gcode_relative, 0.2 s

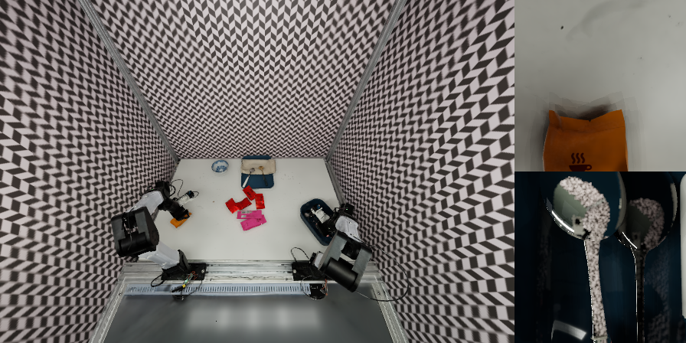R 206 -374 39, 33 20 -92, 51 -86 -1, 11. L 281 376 58, 14 -15 -98, -68 -73 1, 78. Camera -112 -53 899, 63 1 -78, 0 -100 -1

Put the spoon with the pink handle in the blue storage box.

T1 G91 G1 X0.0 Y0.0 Z0.0 A0.0 B-0.2 C-0.1 S34.3
T2 G91 G1 X0.0 Y0.0 Z0.0 A0.0 B0.0 C0.0 S77.9
